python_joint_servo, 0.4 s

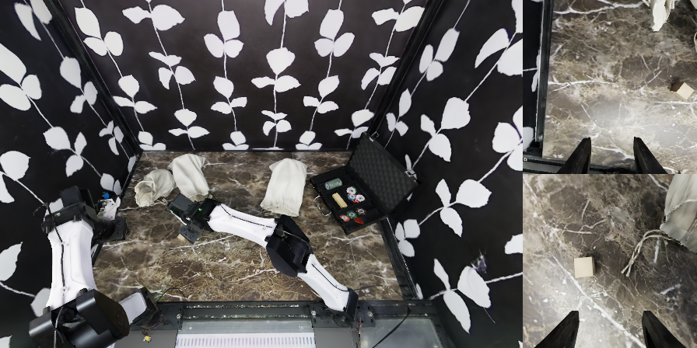R joints 65 135 121 -49 6 5, 268 196 95, 29 36 -89, 83 -56 4, 56. L joints 31 65 61 -67 8 22, 212 407 173, 32 4 -95, 14 -99 0, 40. Camera -120 -39 877, 63 -1 -77, -1 -100 1
right.servo_j([1.134, 2.349, 2.107, -0.847, 0.101, 0.095])
right.gripper.move(0.056)
left.servo_j([0.534, 1.141, 1.066, -1.173, 0.135, 0.375])
left.gripper.move(0.040)

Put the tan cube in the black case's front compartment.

right.servo_j([1.163, 2.473, 2.232, -0.852, 0.083, 0.118])
right.gripper.move(0.057)
left.gripper.move(0.041)
